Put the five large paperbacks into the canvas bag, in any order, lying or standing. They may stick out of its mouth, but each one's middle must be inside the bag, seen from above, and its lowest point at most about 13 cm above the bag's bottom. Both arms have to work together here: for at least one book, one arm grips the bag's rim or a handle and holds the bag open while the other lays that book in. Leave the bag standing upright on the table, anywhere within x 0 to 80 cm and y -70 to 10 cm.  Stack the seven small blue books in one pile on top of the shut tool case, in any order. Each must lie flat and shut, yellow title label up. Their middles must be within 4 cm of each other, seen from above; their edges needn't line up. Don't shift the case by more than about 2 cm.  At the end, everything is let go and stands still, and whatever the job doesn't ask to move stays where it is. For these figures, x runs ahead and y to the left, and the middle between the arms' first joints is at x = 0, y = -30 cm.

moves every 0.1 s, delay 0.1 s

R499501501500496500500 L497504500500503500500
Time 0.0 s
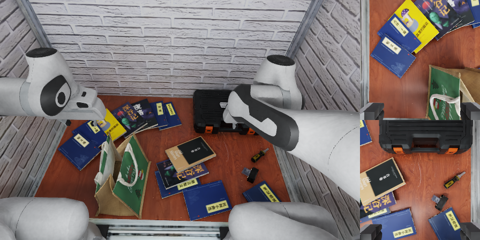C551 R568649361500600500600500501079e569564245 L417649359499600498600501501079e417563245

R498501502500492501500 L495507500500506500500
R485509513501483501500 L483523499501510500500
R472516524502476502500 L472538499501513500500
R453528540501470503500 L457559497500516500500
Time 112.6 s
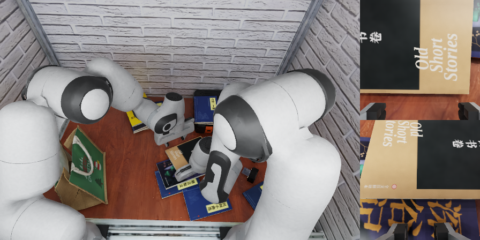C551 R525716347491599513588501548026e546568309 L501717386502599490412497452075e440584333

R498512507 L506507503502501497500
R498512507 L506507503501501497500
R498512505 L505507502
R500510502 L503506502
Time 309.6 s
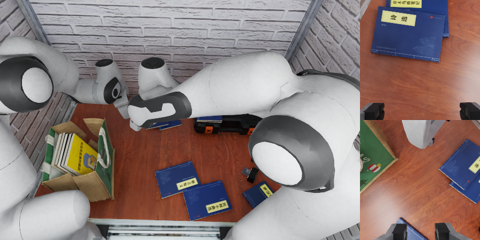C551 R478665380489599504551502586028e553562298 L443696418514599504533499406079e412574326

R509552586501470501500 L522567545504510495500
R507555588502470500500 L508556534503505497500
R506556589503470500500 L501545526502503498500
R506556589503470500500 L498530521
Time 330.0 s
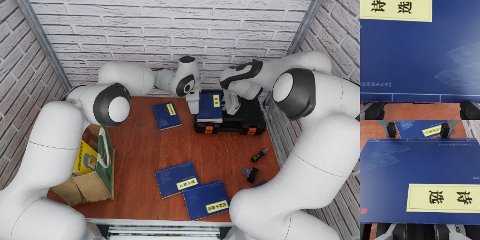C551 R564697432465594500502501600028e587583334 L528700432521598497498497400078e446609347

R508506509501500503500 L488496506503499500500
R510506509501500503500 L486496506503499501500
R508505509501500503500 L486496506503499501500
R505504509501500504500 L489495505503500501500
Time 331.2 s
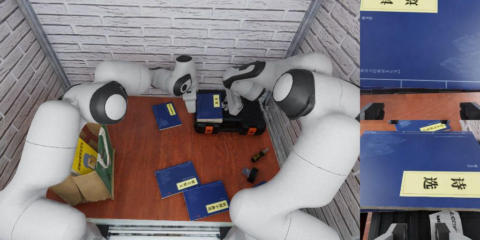C551 R567699433463593501503500600028e588585335 L525699434521598499497500400078e443608348

R498499500
R498498499
R499498498
R501498498
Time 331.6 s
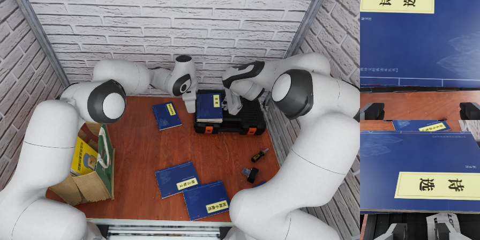C551 R567699434462593501502500600028e588586336 L524699433521598499497500400078e443606348

R501498498 L500501502
R502498498 L500501502
R501498498
R501498498
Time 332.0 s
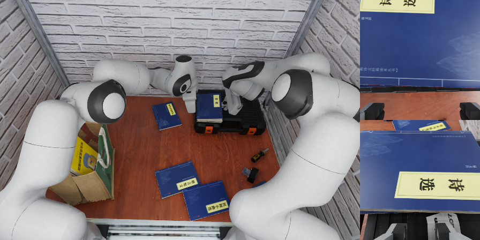C551 R567699434462593501502500600028e588586336 L524699433521598499498500400078e443606348

R500498498
R500498498
R500498498
R500498498
R500498498
R500499498
hold
R500500498
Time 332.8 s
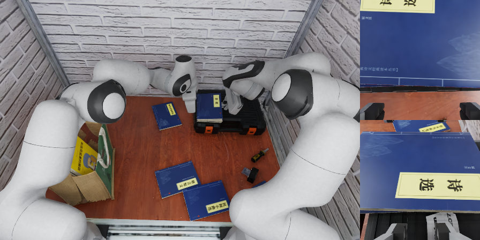C551 R567699434463593501502500600028e588585335 L524699433521598499498500400078e443606348

hold
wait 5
R501494500 L501494500
R502487500 L500487500
R503466500 L496474499500498501500
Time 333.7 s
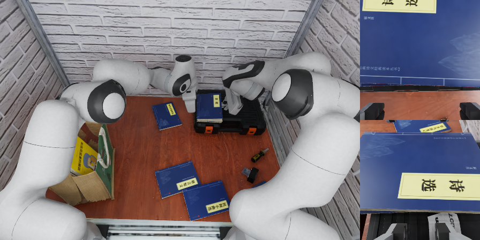C551 R567698434463593501502500600028e587584334 L524698434521598500498500400078e443606347

R504448499 L491462496500497501500
R482444503500496498500 L466474482499494502500
R458446507500493496500 L441489468498492502500
R429468512501488493500 L417507455497490502500
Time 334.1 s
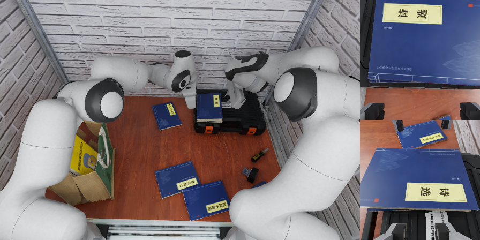C551 R566686434463593501501500600028e585580331 L522693436521598503502503400078e441603346

R412490517501485490500 L404518446497488502500
R407517520501484489500 L398525452496486502500
R409536522501484490500 L399527460496484502500
R419556526501485491500 L406527482497482501500
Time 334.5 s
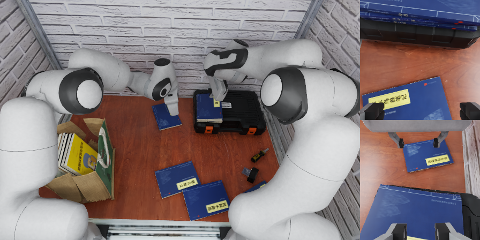C551 R540679435472596497487499599028e575579331 L497700429519598504513502401078e429592343

R428570530501487491500 L414528500498481501500
R435578532502488492500 L436532506498484501500
R437579532502489492500 L456536506498487500500
R454576529502492494500 L481537500498491498500
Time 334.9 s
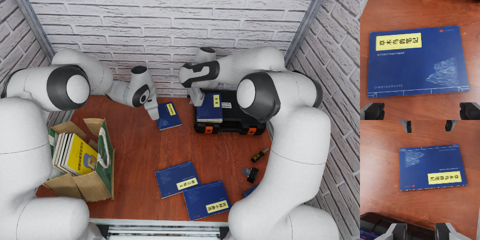C551 R517694437481598493472501596028e565590341 L471709430515599507528502404078e421591343

R469572526503495496500 L496536496498495498500
R486560522503497497500 L503528496498497498500
R497549519503499498500 L504520498499497498500
R501535516502499498500 L503513500
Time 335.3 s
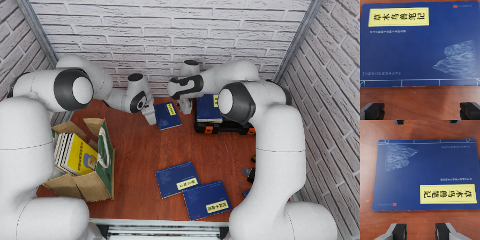C551 R506713440484598493467502594028e558604350 L468719429516599506532501405078e421595346

R501525514503499498500 L501510500
R499519513503499498500 L499507500
R498518511503499498500 L499504499
R497516510503499498500 L499503499
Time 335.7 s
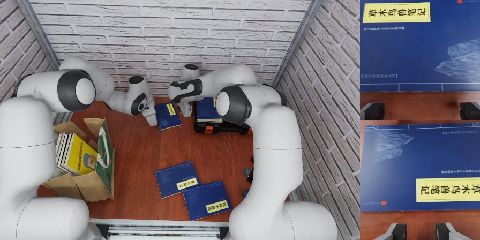C551 R507719442484598493468502595028e558609352 L468722430516598506533501405078e421598347

R497515510502499498500 L500502499
R498513510502499498500 L500502499
R498512510502499498500 L500502499
R499512510502499498500 L500502498
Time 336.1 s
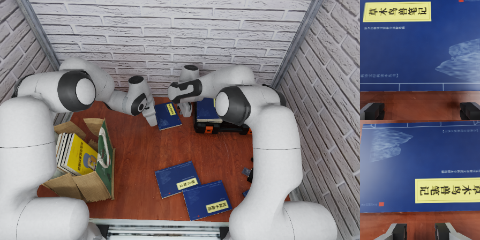C551 R507720442484598493468502595028e558609352 L468722430516598506533501406078e421598348

R499512509502499498500
R498511508
R498509506
R498504504
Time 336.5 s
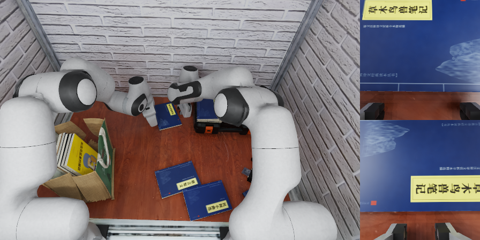C551 R507721443485599494467501594028e557611353 L468723430516598506534500406078e422598348

R499500502
R500497501
R501496499
R501497498
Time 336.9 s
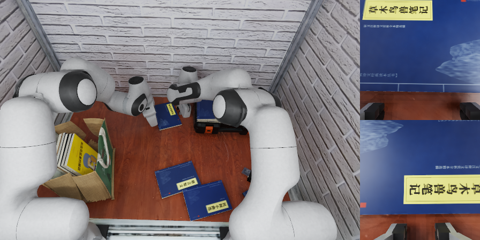C551 R506723445486599495467500594028e557614353 L468723430517598506535500406078e422598348

R501498497
R501498497
R501498497
R501498497
R501498497
R501498497
R501498497
R501498498
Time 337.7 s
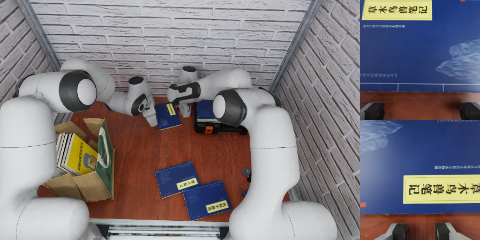C551 R506723445486599495467500594028e557614353 L468723430517598506534500406078e422598348

R501498498
hold
hold
hold
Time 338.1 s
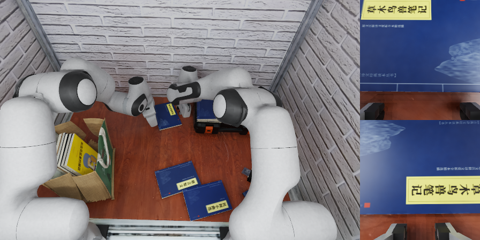C551 R506722444486599494467501594028e557613353 L468723429517598506534500406078e422598348

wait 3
R500502500 L500500500
R499503500 L501501500
R499504500 L502502501
R498505499 L502503501
R498506499 L503504501
R498507499 L504506501500501500500
R498507500 L504506501
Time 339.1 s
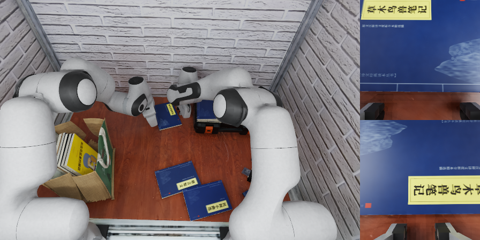C551 R506723443486599494467501594028e557613353 L468723429517598506534500406078e422598348

R498506501 L504507501
R498506502 L503508501
R498507502 L503509502
R498507502 L503509502
R498507502 L503508502
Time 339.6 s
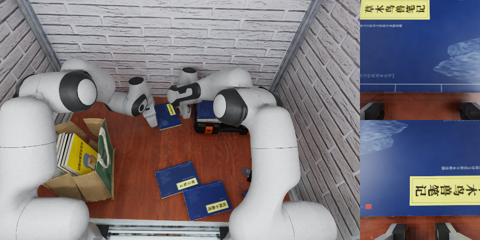C551 R506724443486599494467501594028e557613353 L469723429517598506534500406078e422598348

R498506502 L503507503
R498506503 L503507503
R497506503 L503506503
R498505503 L503505504
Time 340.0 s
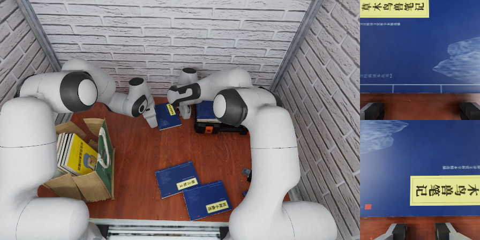C551 R507724443486599494467501594028e557613353 L469724429517598506533500406078e422599348

R498503503 L502503504
R498502504 L502503504
R498502504 L501502503
R498502503 L501503503
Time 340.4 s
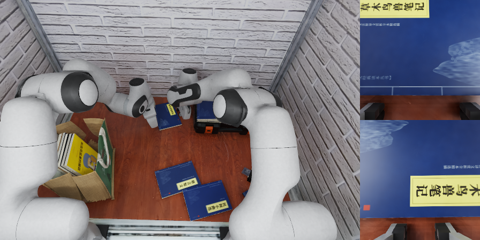C551 R507725443486599494467501594028e557613353 L469725429517598506533500406078e422599348

R498502502 L501502503
R498502501 L501502502
R498502501 L500503502
R499502501 L500501501
